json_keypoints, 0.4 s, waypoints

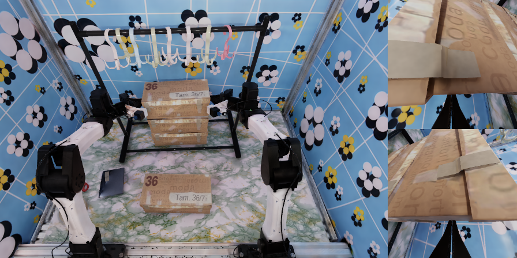R 562 -119 272, 53 83 -16, 26 2 97, 0. L 547 176 269, 65 -74 -17, -26 -1 -97, 0. Camera -118 -51 879, 64 1 -77, 0 -100 -1
{"right": {"points": [497.9, -219.2, 290.8, 559.1, -119.4, 262.4, 564.2, -119.1, 281.7]}, "left": {"points": [469.6, 265.4, 288.6, 544.8, 176.2, 259.0, 550.0, 176.4, 278.3]}}

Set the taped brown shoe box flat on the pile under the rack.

{"right": {"points": [499.2, -196.5, 259.2, 549.8, -89.5, 237.2, 553.4, -89.0, 256.9]}, "left": {"points": [468.5, 234.2, 260.8, 536.4, 136.2, 243.7, 538.6, 136.3, 263.6]}}
